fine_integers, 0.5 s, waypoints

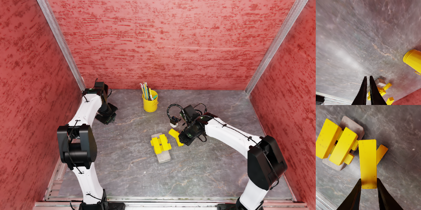R 317 -70 98, 19 22 -96, 77 -63 0, 29. L 404 306 129, 13 -11 -99, 82 -55 17, 4. Camera -103 68 888, 63 -1 -78, 1 -100 1
31679,-7010,9756,-27035,-12814,-4028,2911,40387,30587,12906,26326,14009,999,435

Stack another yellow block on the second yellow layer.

30372,-3485,10294,-22821,-18436,-3387,2218,40397,30578,12908,26330,13999,998,348
